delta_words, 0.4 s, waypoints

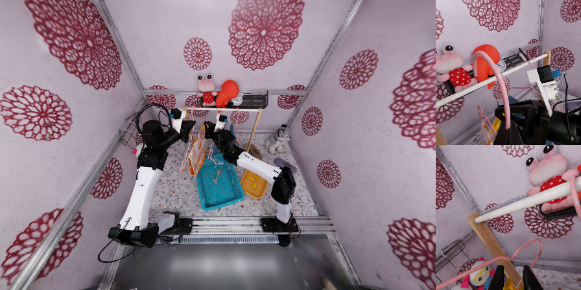R -58 483 551, -50 -13 85, 72 48 50, 19. L -115 395 455, 66 1 75, 74 12 -66, 3. Camera 891, 0 77 63, 100 0 0

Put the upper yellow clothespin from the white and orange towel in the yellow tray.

R left 3 down 1 ccw 1 close 2 L right 1 down 5 away 2 tipnear 1 close 3
